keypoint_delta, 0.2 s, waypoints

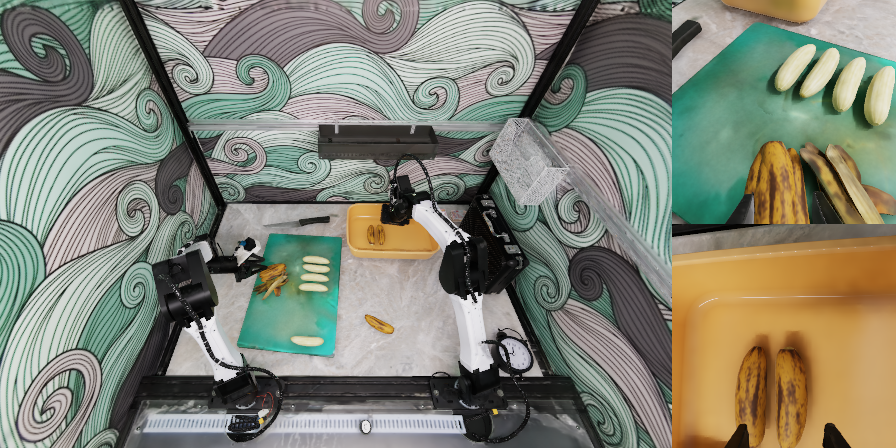R 198 783 691, -18 86 47, 98 20 1, 40. L -252 805 506, 80 50 34, 39 0 -92, 30. Camera 892, 0 76 65, 100 0 0

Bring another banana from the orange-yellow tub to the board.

R499521502503501502512500499 L500500500502500496498500504
